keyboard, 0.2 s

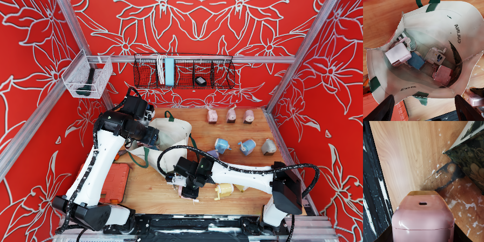R 26 791 267, -26 97 2, 18 3 98, 55. L -141 577 415, 16 89 43, 94 -1 -33, 79. Camera 880, 0 76 65, 100 0 0

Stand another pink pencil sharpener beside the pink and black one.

R> d31 r29 w10 k1 e5 l2 x40
